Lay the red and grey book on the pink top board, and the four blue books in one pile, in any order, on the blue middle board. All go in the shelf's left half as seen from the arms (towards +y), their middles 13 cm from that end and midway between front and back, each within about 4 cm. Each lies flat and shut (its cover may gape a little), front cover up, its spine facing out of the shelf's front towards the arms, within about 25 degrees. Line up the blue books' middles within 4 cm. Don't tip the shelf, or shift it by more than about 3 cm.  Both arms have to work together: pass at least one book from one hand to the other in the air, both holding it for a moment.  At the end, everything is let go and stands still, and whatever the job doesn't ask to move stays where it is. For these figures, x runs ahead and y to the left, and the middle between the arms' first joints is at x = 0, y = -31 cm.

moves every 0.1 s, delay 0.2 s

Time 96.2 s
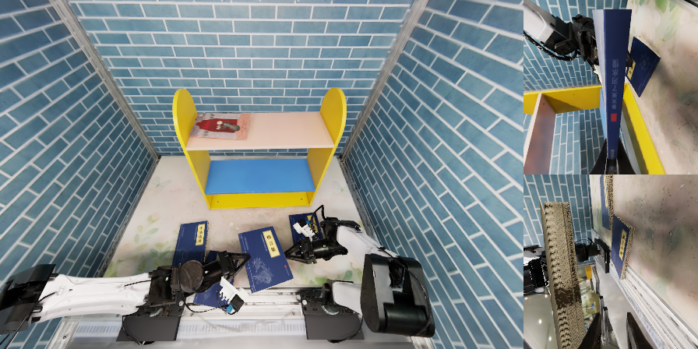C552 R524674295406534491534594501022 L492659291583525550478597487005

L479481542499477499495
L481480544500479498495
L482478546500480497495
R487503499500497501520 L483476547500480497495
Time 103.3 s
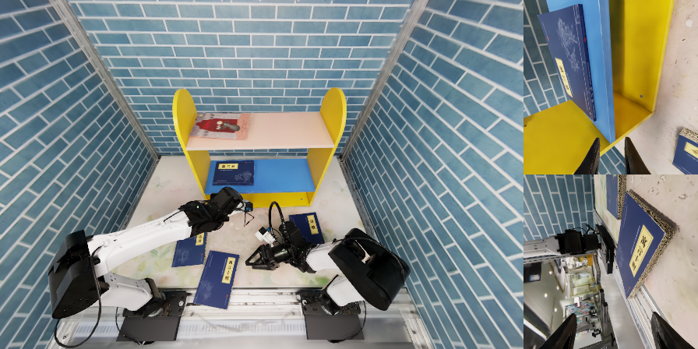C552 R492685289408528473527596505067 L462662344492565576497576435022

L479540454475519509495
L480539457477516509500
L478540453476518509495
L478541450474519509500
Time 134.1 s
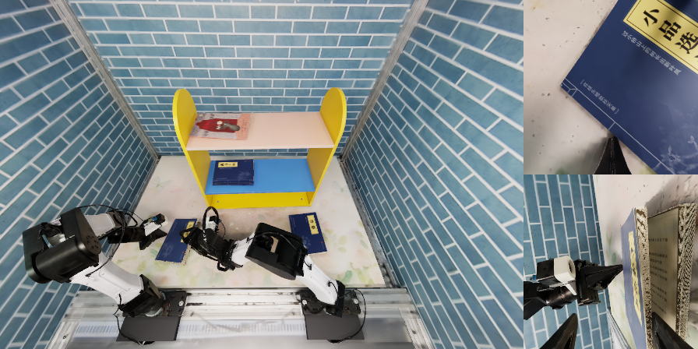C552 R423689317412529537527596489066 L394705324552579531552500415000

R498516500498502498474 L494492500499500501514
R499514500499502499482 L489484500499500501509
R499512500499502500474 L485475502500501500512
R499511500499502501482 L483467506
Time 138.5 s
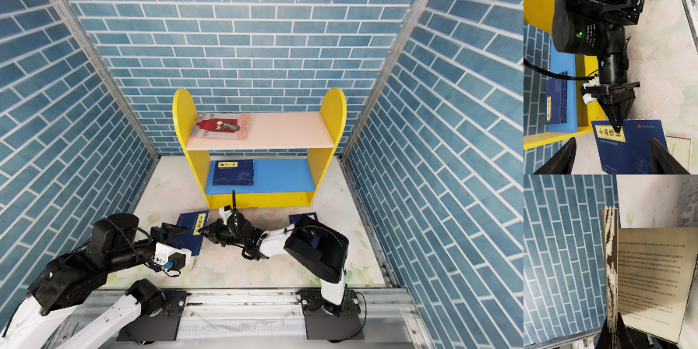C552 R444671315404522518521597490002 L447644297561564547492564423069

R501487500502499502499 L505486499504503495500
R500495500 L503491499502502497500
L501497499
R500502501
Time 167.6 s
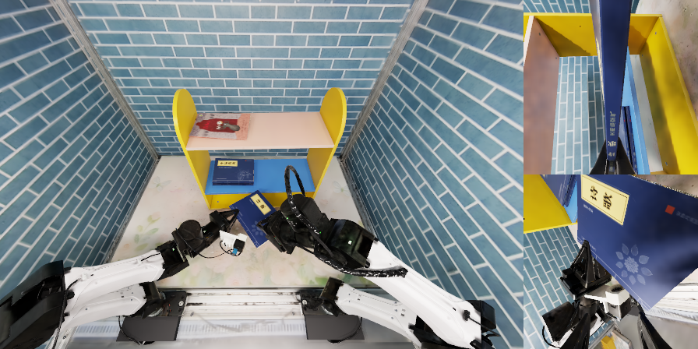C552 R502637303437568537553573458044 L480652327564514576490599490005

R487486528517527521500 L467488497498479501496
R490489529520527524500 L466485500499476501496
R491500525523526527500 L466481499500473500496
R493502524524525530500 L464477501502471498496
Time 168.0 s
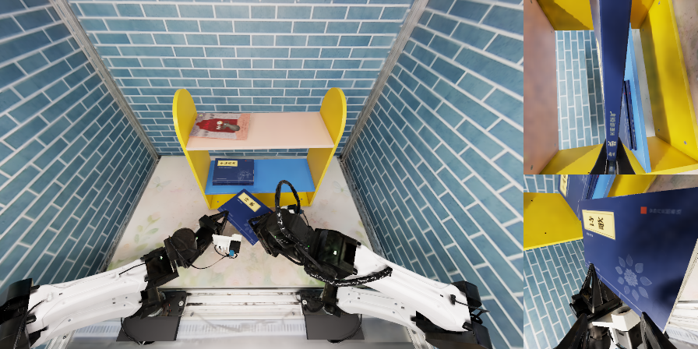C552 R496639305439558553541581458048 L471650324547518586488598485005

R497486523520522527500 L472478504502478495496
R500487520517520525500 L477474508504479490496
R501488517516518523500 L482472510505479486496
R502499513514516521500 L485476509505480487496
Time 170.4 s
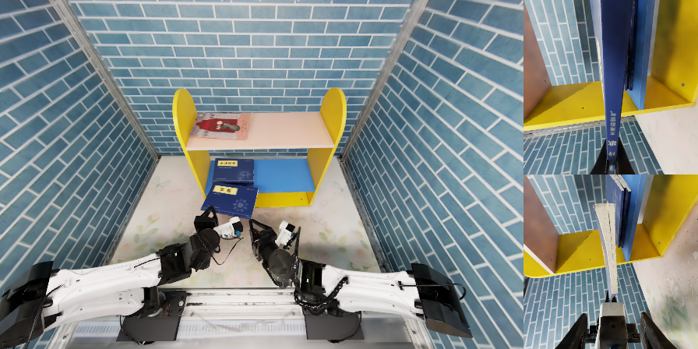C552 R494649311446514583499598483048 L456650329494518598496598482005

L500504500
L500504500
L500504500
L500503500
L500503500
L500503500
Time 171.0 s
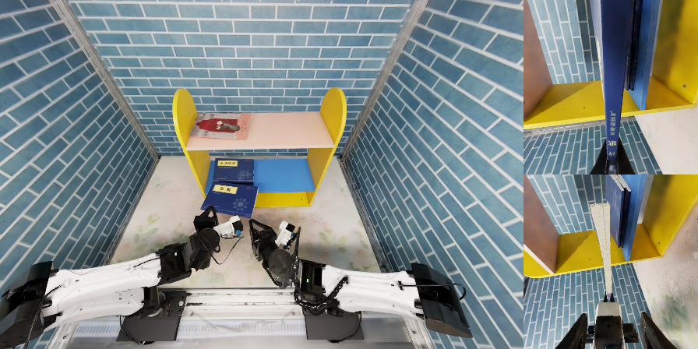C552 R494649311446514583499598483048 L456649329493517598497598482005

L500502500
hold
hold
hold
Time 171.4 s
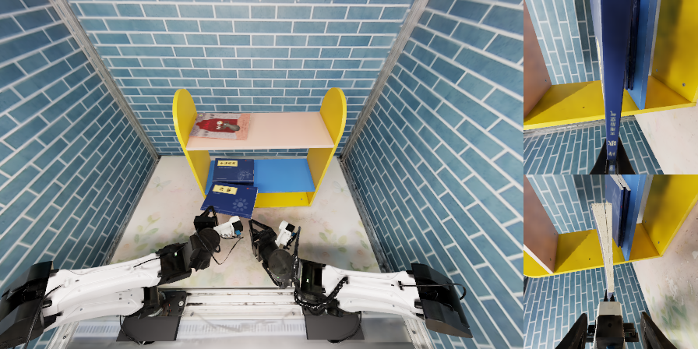C552 R494649311446515583500598482048 L456649329493518598496598482005

hold
R495500509
R490501519
R486500527500501501500
R482494528501500503500
R480488527503499505500
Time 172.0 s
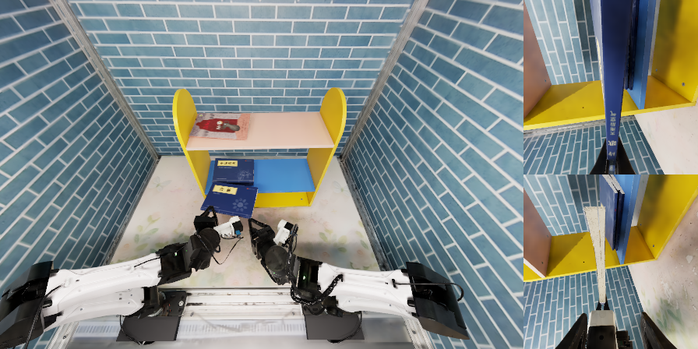C552 R493652315447519583503598480048 L456650329493518598496598482005

R480487527503499505500
R486486518504499505460
R491485509504498505460
R495486502504498504471
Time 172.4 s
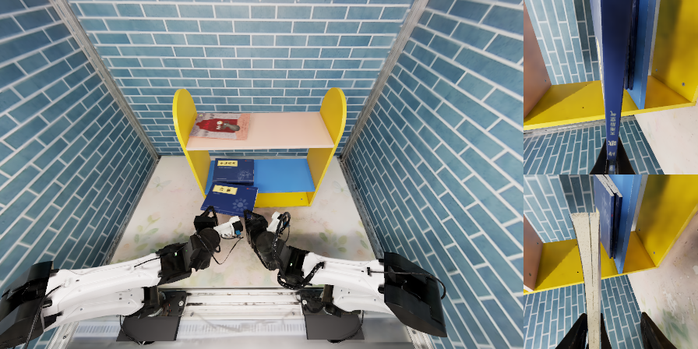C552 R488654324449520584503598478039 L456650329493518598496598482005

R497493500503498501492 L502497500
R497496499502498500494 L502498499
R497498499502498499495 L502499499
R498499499501498498495
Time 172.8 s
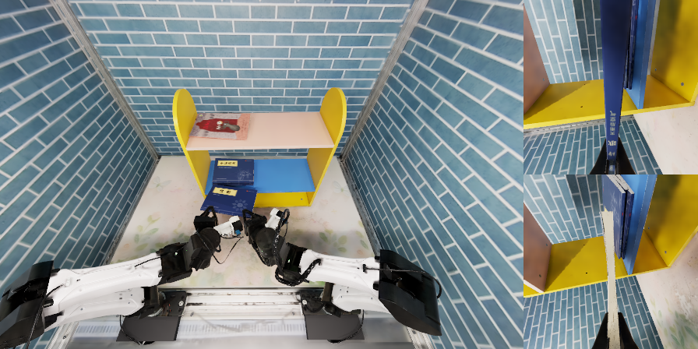C552 R487651326449516584498598480005 L456650329492518598497598481005

R498500499501499498495
hold
hold
hold
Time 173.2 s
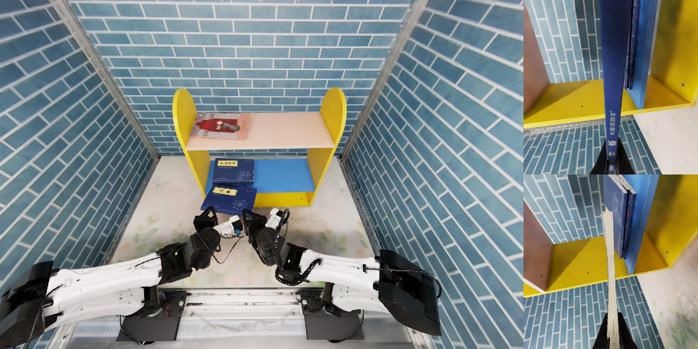C552 R487651326449515584498598481005 L456650329492518598498598482005

hold
L500501499500501502531
L500501499500501502531
L500501499500501500522
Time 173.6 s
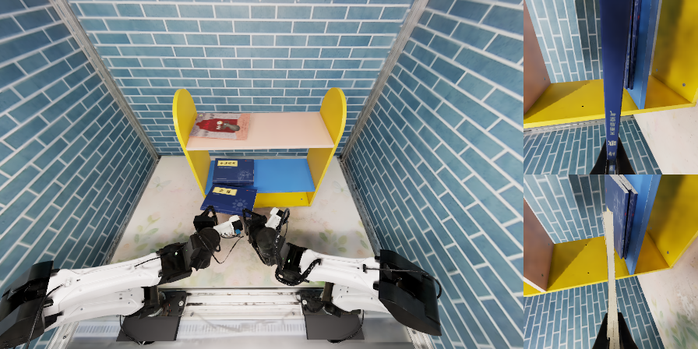C552 R487650326448515584499598482005 L456650329492518598497598482009

R501496501500501503495
R501496501500501504495
R501496501500501504495
R501496501500501503495 L500499485
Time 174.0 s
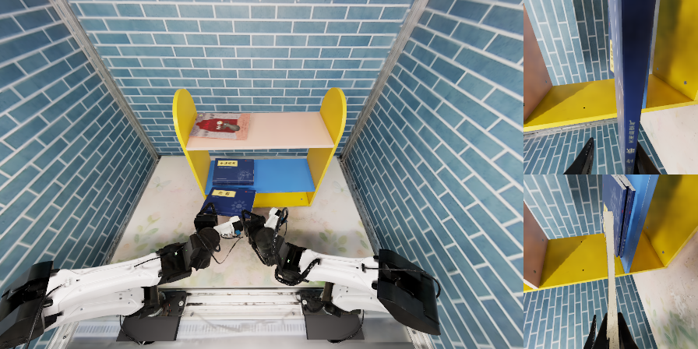C552 R486652325447517583503598482005 L456649329493518598494598482035

R501496501500501503495 L501497470
R501497501500501503495 L498496463
R502490514499500503495 L492496464500495502500
R503483527498500503495 L488495467500492504500
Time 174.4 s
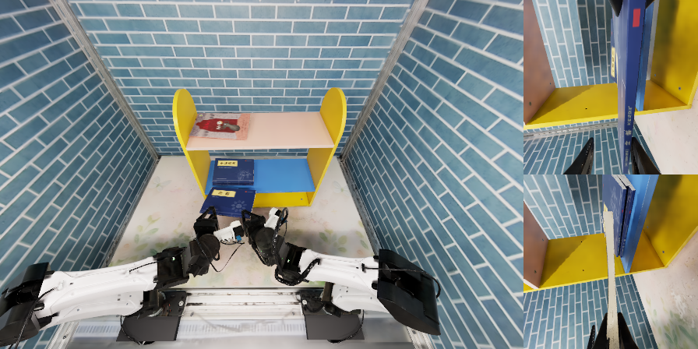C552 R486652325447517583503598482005 L459648323499518598497598482035

R503477539498499503495 L486495466501492505500
R501479531498499503495 L483499476502492507500
R498485529497496502495 L477501488503492508500
R497489530496494500495 L476499497504493508500
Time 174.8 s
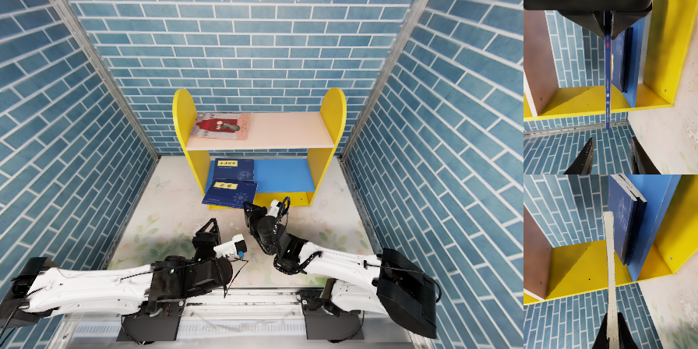C552 R488647334448517584500598480005 L463646312501521598502598479035

R497487538496494500495 L481495501505494507500
R498487531497496501495 L487493501505496506500
R496488529497494502495 L491491502506497506500
R496491532496493501495 L493492502506497506500
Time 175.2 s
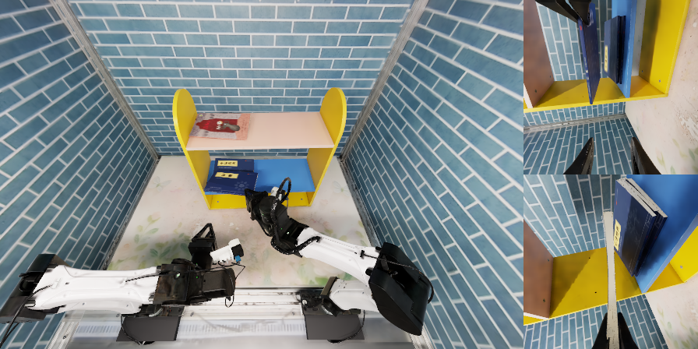C552 R488644345447520582500597476005 L459648309497522597501597478035

R496491537496493502495 L495493502505498506500
R499490532497495502495 L496495501503498505500
R497492525498495502495 L496497500502499504500
R496493521498495502495 L498499500
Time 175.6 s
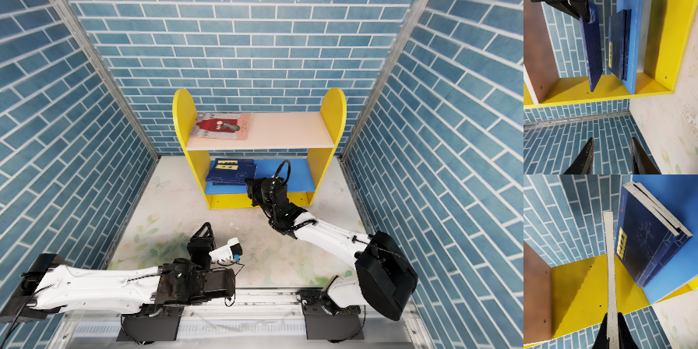C552 R487643357444524579500596471005 L458646309494519598498598481035

R496494521498495502495
R499493520499496502495
R500493517499497502495
R499491513500497502495
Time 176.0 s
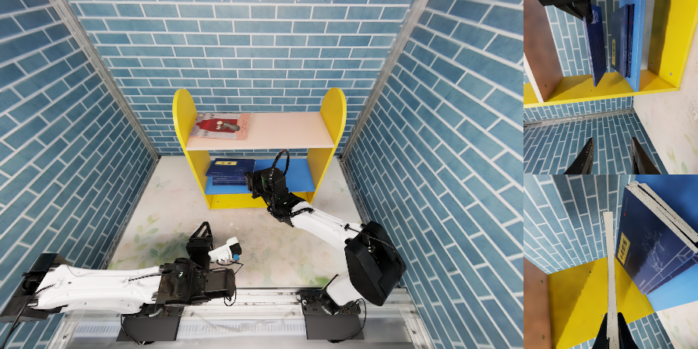C552 R486643363441527576501594467005 L457645309493517598496598483035

R499491512500498502495
R500491512
R501492512
R501492513501499502495
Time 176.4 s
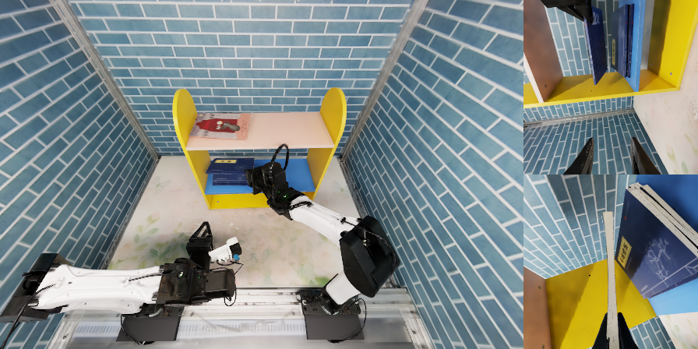C552 R486643367439529574502594465005 L457646309493517598496598483035

R501492510
R501491508
R502490505
R501490504
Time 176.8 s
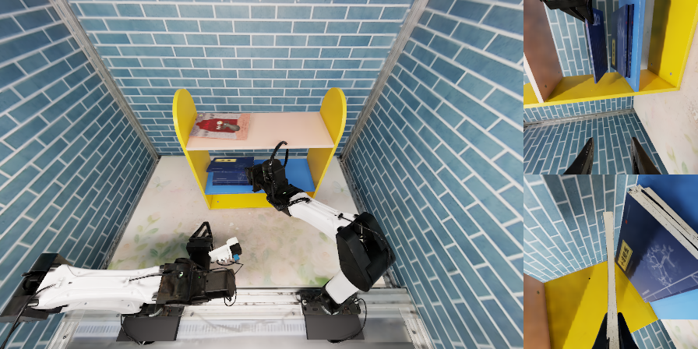C552 R486644369438530573502593464005 L457646309493517598496598483035

R502490505
R502489505502500502495
R502490505
R501493503
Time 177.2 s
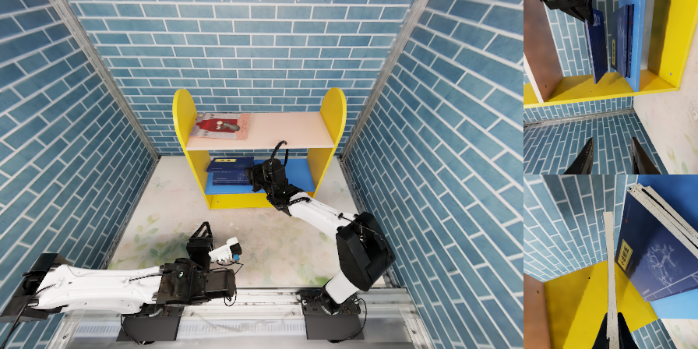C552 R486643370437529572502593464005 L457646309493517598496598483035

R500498501
hold
hold
hold
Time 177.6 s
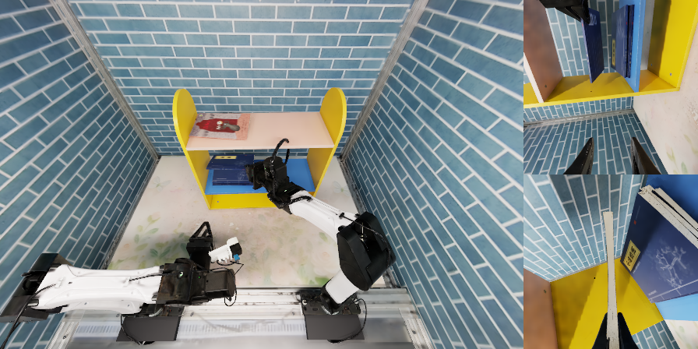C552 R486641371437528573501594465005 L457646309493517598496598483035

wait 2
R505507502494499501495
R509515505488498502495
R509521505487497502495
R506526503488497501495
R500526500491497500514
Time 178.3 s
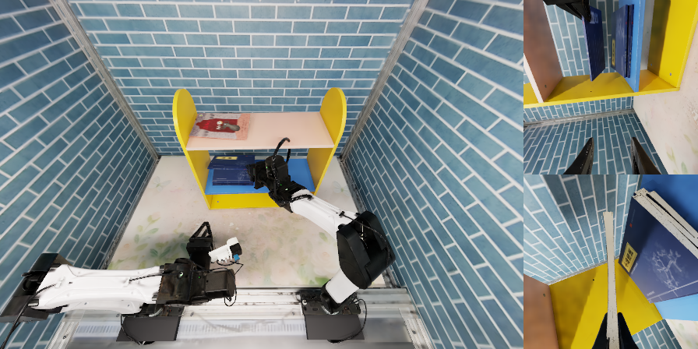C552 R488643372436530571499592461005 L457646309493517598496598483035

R498525500494497500506
R498524502496498500514
R500524504498499500507
R500526505498500499516
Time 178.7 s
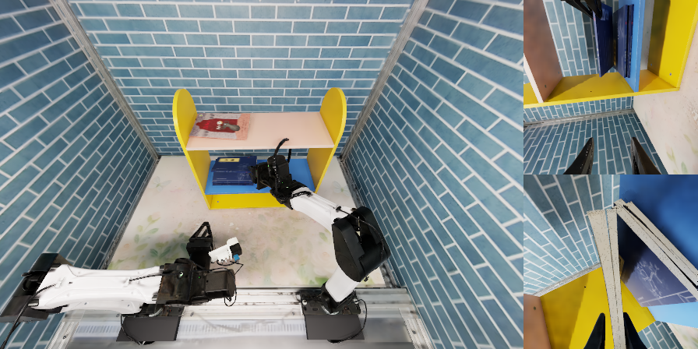C552 R488649374435534567499589454015 L457646309493517598496598483035

R501528504498500499511
R502525493495500499508
R503520483492500499500
R503515475490500498500
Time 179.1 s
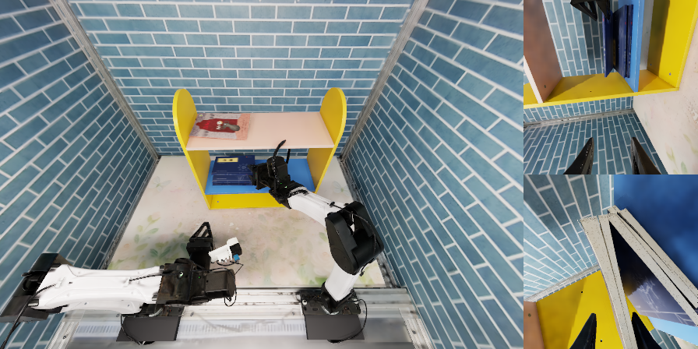C552 R488653376434534567499589454032 L457646309493517598496598483035

R503509470490500498500
R504500459492500498500
R504495450494500498500
R505495449495500498500
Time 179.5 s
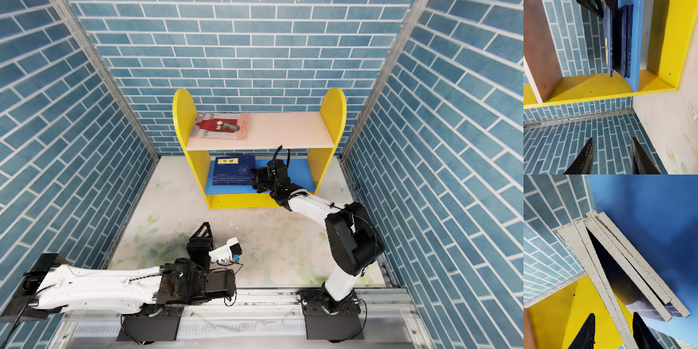C552 R489656373434538565499586449033 L457646309493517598496598483035

R507500462496501498500
R513505472495502497500
R519512477494503495500
R520514477493503495500
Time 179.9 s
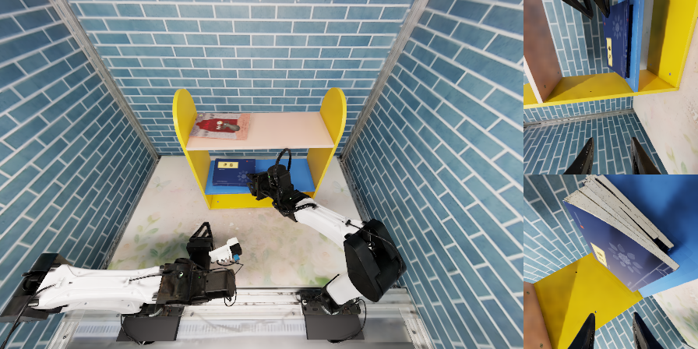C552 R488649361432535564498586450033 L457646309493517598496598483035

R520512478494502495500
R518512481495502496500
R516515483494502495500
R515517484494502495500
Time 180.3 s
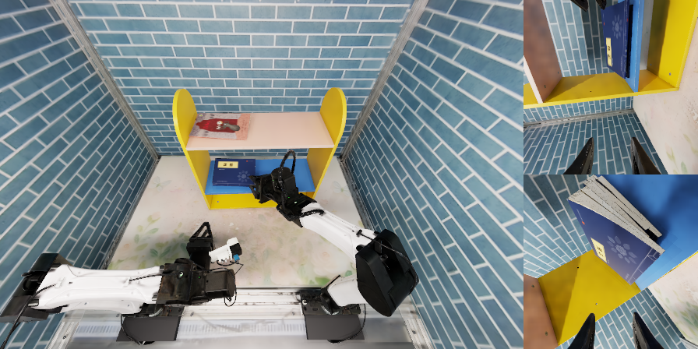C552 R491647356432536564497586449033 L457646309493517598496598483035

R515516485494501495500
R515516484494501495500
R515516485494501495500
R512517486494501495500
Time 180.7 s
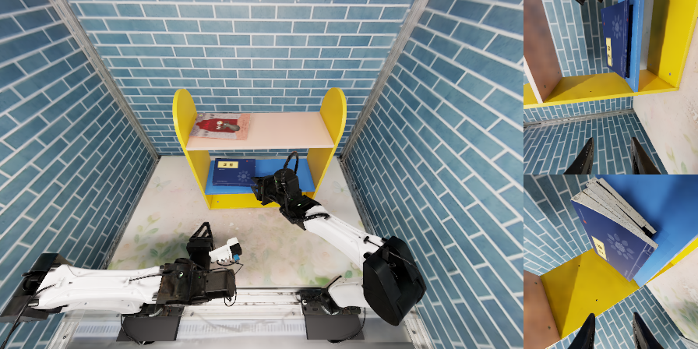C552 R493646354433536565497586449033 L457646309493517598496598483035

R510519488494500495500
R508520489494500495500
R508520489495500496500
R507519489495500496500
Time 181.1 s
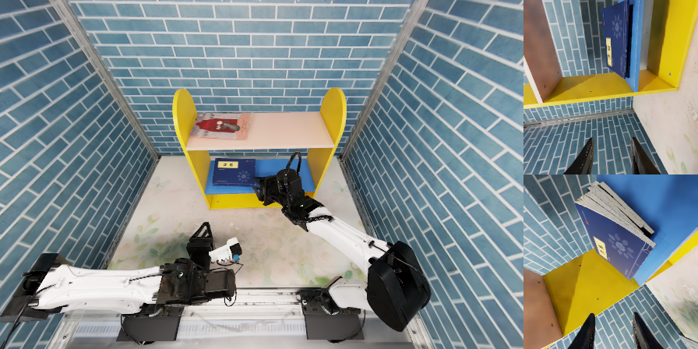C552 R495645353433536565497586449033 L457646309493517598496598483035

R507518489495500496500
R505512492496500497500
R503507495498500498500
R502505497
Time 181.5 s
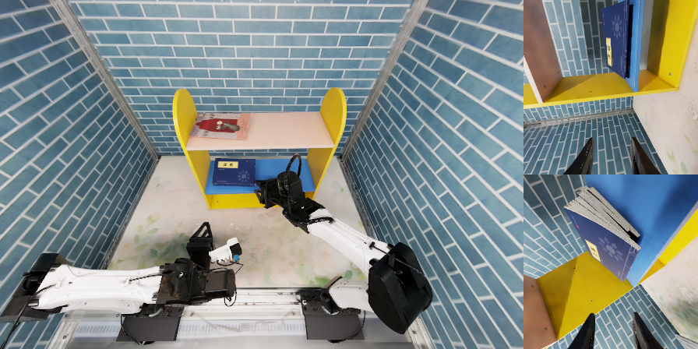C552 R496648352434540564499584446033 L457646309493517598496598483035

R501504499
R501502500
hold
hold
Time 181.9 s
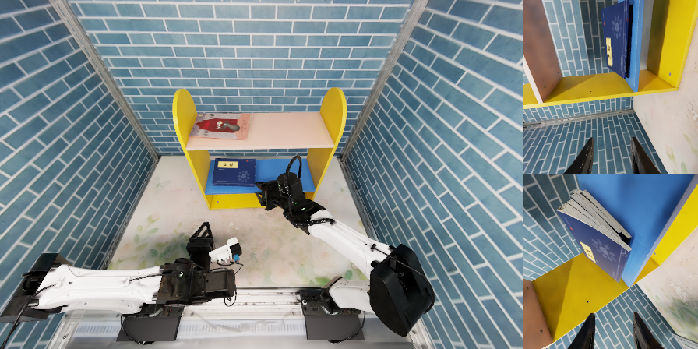C552 R497650350434542563500583445033 L457646309493517598496598483035

hold
hold
hold
hold
